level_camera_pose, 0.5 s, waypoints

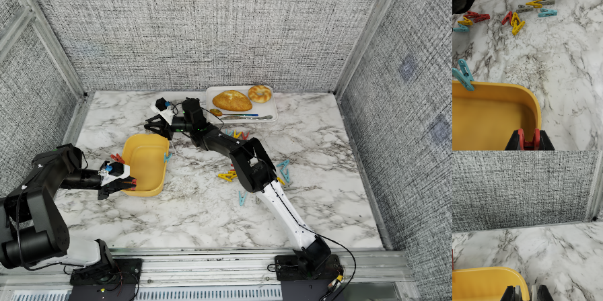R -265 761 623, -99 9 6, 6 6 100, 15. L -278 755 384, 81 55 20, 14 16 -98, 15. Camera 886, 2 83 56, 100 -2 0
R434690406401509506506506600015 L430689346581555520514516402015

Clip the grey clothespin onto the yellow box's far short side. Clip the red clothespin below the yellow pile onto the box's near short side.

R434690406401508506507505600000 L431690346581555518513512402000
